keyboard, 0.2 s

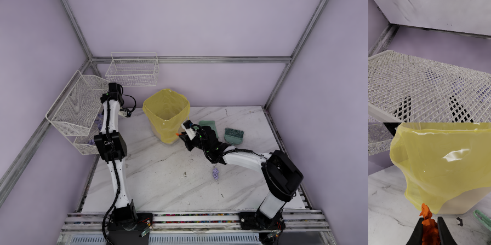R -7 719 494, -71 36 60, 65 2 76, 16. L -453 726 666, -63 72 29, -12 28 -95, 46. Camera 904, 0 78 63, 100 0 0

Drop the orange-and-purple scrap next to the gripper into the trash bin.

R> d5 r29 w4 j1 x16
